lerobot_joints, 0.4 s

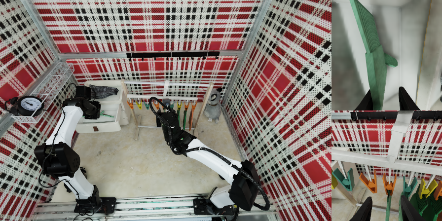R joints 48 82 68 3 37 7, 376 -49 335, 97 17 -16, 17 -99 -1, 41. L joints 7 101 101 -58 -1 -83, 442 358 232, 53 8 -84, 85 -3 53, 32. Camera -122 -62 885, 67 1 -75, 1 -100 0
{"right_j1.pos": 47.5, "right_j2.pos": 82.3, "right_j3.pos": 68.0, "right_j4.pos": 3.2, "right_j5.pos": 37.2, "right_j6.pos": 6.5, "right_grip.pos": 46, "left_j1.pos": 6.7, "left_j2.pos": 100.8, "left_j3.pos": 100.7, "left_j4.pos": -57.6, "left_j5.pos": -0.8, "left_j6.pos": -82.8, "left_grip.pos": 35}

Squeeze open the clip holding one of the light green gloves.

{"right_j1.pos": 47.5, "right_j2.pos": 82.3, "right_j3.pos": 68.0, "right_j4.pos": 3.2, "right_j5.pos": 37.2, "right_j6.pos": 6.5, "right_grip.pos": 47, "left_j1.pos": 6.8, "left_j2.pos": 98.9, "left_j3.pos": 100.1, "left_j4.pos": -57.5, "left_j5.pos": -0.9, "left_j6.pos": -83.1, "left_grip.pos": 36}
